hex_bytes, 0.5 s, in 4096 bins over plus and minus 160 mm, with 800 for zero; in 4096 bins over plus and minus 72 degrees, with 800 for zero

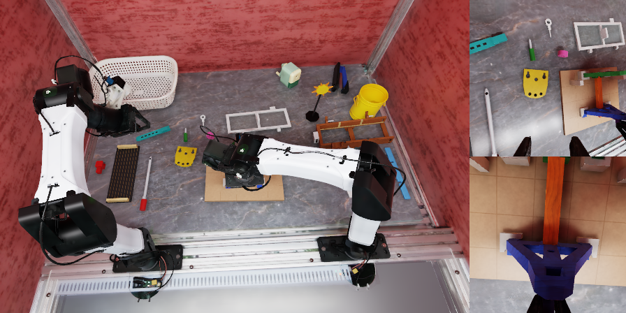R 10 722 329, 1 96 28, 100 -3 7, 8. L -272 588 429, 42 82 39, 90 -43 -9, 31. Camera 831, -2 87 49, 100 2 0

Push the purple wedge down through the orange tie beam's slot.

7EA8168F87F17FE80AFFF80D7F180080A804806A5A
